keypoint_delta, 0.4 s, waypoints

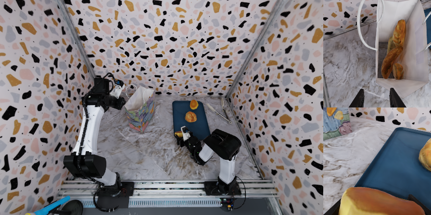R 156 859 476, -36 32 88, 92 -5 39, 76. L -221 579 524, 22 73 64, 93 4 -36, 34. Camera 896, 2 77 64, 100 -2 0

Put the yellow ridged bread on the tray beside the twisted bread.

R500501499507500503494500497 L500499500505501497497501500
